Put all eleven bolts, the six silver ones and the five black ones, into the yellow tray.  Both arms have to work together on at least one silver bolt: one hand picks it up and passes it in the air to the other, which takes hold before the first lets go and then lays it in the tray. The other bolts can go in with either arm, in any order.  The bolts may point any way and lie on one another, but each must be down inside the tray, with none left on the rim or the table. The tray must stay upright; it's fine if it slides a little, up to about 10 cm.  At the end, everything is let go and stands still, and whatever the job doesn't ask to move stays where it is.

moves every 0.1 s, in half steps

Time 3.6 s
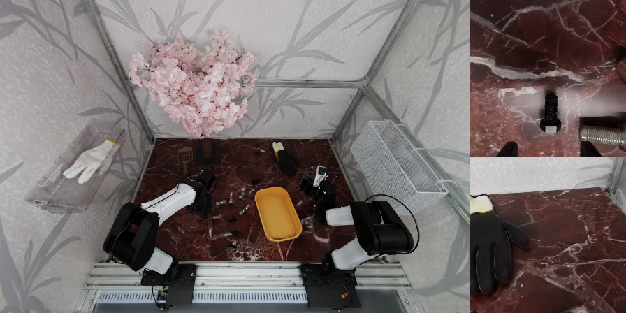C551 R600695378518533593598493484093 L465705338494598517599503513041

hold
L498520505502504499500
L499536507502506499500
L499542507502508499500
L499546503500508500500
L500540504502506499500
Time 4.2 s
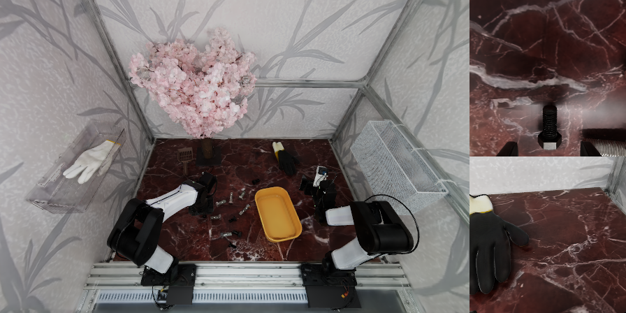C551 R600695378518533593598493484093 L465710339494598517599504512041

L498536505
L497532504
L496530502
L496526502
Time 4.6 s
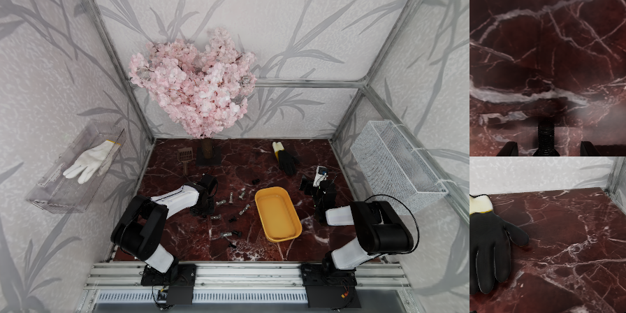C551 R600695378518533593598493484093 L466713340495598518599503511041

L494526501
L495524503
L494520501
L494516501
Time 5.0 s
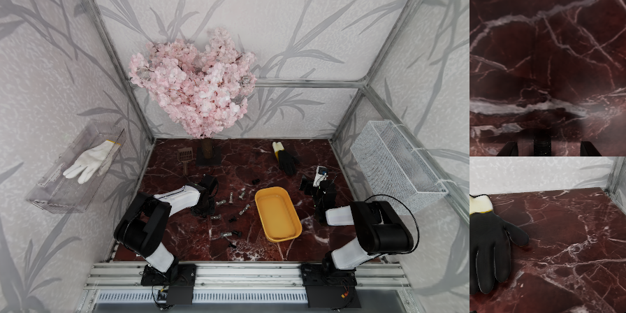C551 R600695378518533593598493484093 L466715341495598518599503511041

L492514497
L492512497
L491510496
L491510496
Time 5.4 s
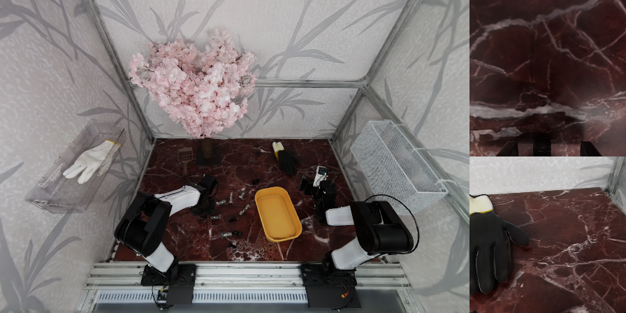C551 R600695378518533593598493484093 L466716341495598518599503511041

L493510495498502501495
L497508495498502501495
L500504496
hold
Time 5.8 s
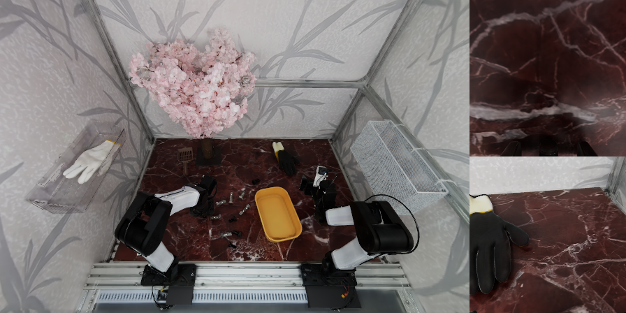C551 R600695378518533593598493484093 L465717340495598518599503510036

hold
hold
L500498500500500500490
L500500500500500500490
L500500500500500500494
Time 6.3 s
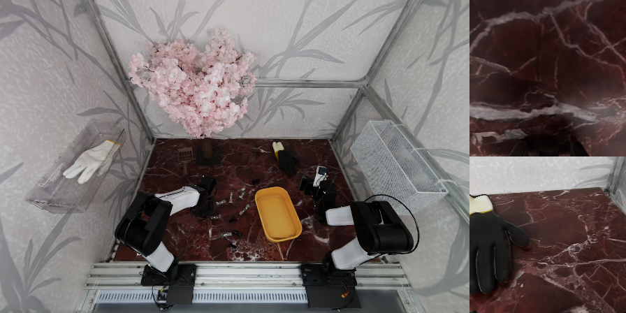C551 R600695378518533593598493484093 L465717340495598518599503510027

hold
hold
hold
L500500500500500500473
L500500500500500500473
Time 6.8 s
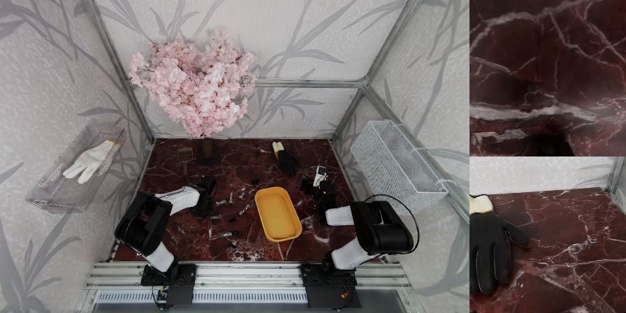C551 R600695378518533593598493484093 L465717340495598518599503510011

L500500500500500500490
L500500500500500500490
L500500500500500500490
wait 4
L504460500500506500490
L510418502501510502490
L548390511505524502490
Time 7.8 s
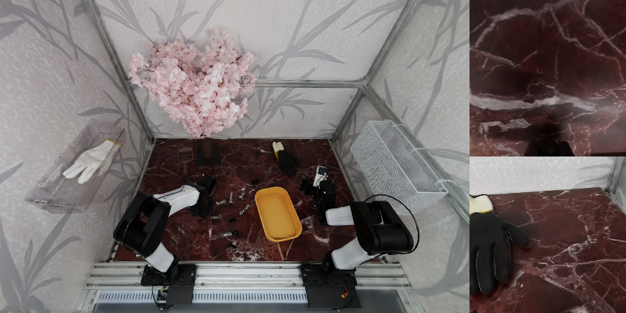C551 R600695378518533593598493484093 L466713340495598517600504508011

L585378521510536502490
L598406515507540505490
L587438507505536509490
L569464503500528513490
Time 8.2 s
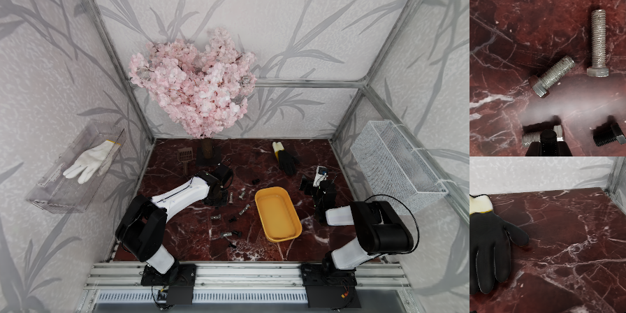C551 R600695378518533593598493484093 L483698345501597524599502487005

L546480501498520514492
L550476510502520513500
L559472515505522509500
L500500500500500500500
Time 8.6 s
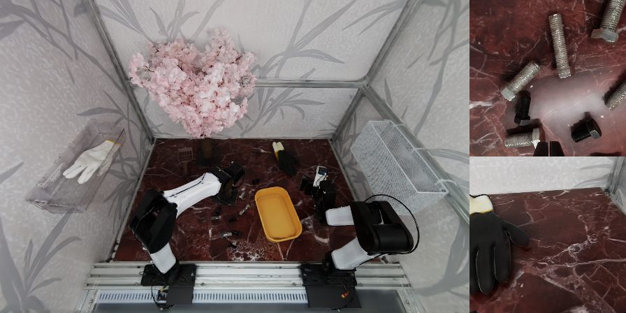C551 R600695378518533593598493484093 L492696346500597523597506476000

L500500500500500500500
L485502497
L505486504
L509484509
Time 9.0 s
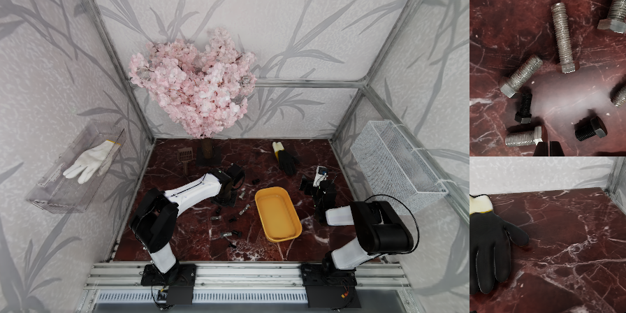C551 R600695378518533593598493484093 L489698345498598521597507477000

L511484508
L506488517504516495514
L501494524503532496506
L498500530503546496500
L492504533503554496500
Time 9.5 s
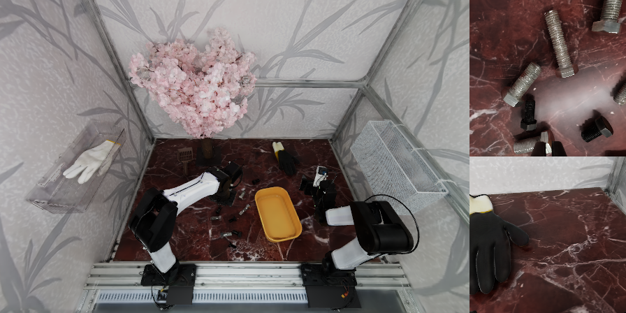C551 R600695378518533593598493484093 L488697348502598521593506464003

L494510532501558497540
L497516529499562498540
L497520524497560499524
L498516523498554496500
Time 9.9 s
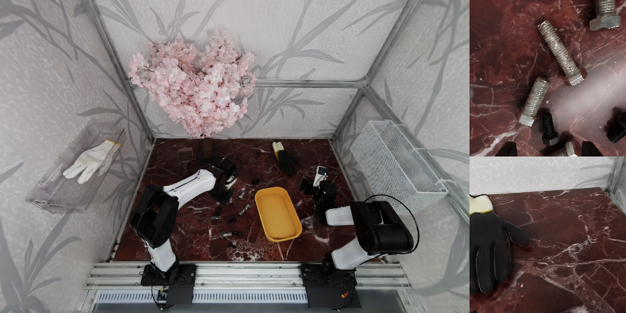C551 R600695378518533593598493484093 L486700352507598518580505441043

L500510522500548496500
L502506521502542495500
L505506522502540495500
L505506522502538495500
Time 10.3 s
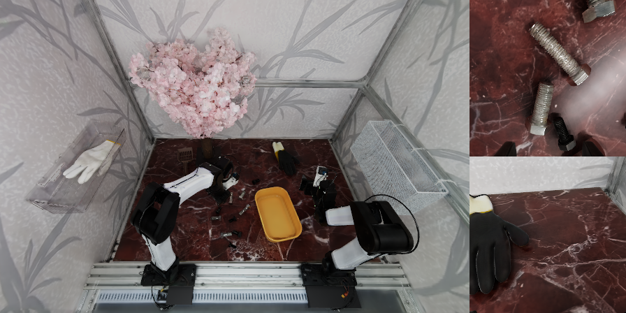C551 R600695378518533593598493484093 L485702355511598515567504426043

L507504521500532496500
L506500517502522495500
L508496512502514495500
L508496507500508496500
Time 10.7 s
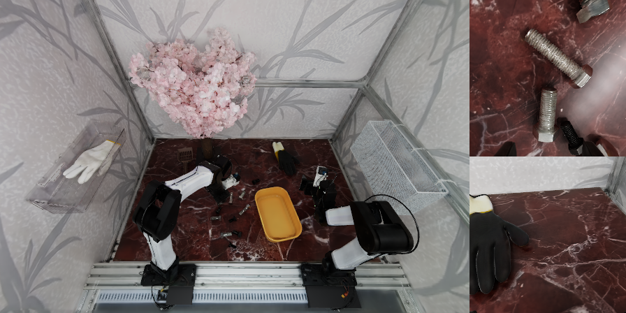C551 R600695378518533593598493484093 L485703356513598514559504419043

L506496508
L506496508
L505498506
hold
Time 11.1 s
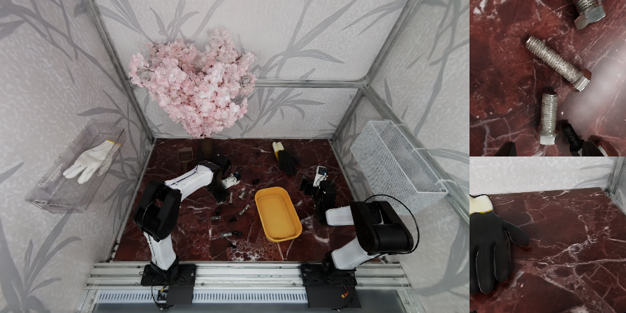C551 R600695378518533593598493484093 L486702357514598514558503418043

hold
hold
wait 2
L495522496501504502500
L492542493499506503500
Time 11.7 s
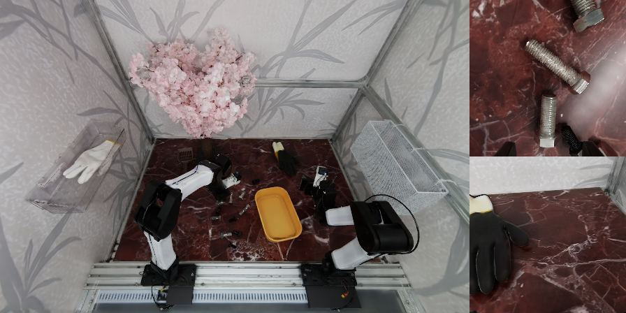C551 R600695378518533593598493484093 L486703358515598514557503418043

L488552490497508504500
L490556489497506504500
L497548495
L502540499
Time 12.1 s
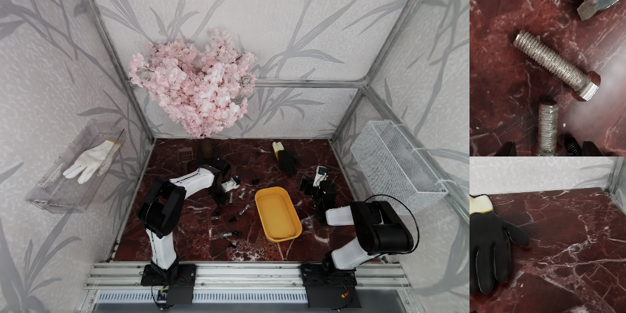C551 R600695378518533593598493484093 L485709357514598512555502417043

L503534501
L501532497
L500530496
L501524493
